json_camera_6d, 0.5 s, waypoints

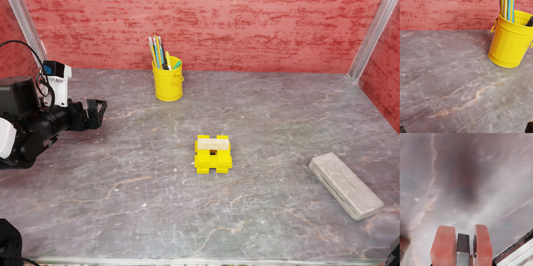R 444 150 485, -3 73 68, 64 53 -55, 32. L -278 -70 622, 22 -41 89, 98 7 -21, 90. Camera 495, 2 -73 -68
{"right": {"position": [0.444, 0.150, 0.485], "rotation": [0.769, -0.417, 0.485, 0.639, 0.535, -0.553], "gripper": 0.032}, "left": {"position": [-0.278, -0.070, 0.622], "rotation": [-0.020, -0.910, -0.414, 0.976, 0.073, -0.206], "gripper": 0.090}}

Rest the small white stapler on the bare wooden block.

{"right": {"position": [0.252, 0.051, 0.503], "rotation": [0.436, -0.603, 0.668, 0.899, 0.318, -0.300], "gripper": 0.027}, "left": {"position": [-0.278, -0.070, 0.622], "rotation": [-0.019, -0.910, -0.415, 0.976, 0.073, -0.206], "gripper": 0.090}}
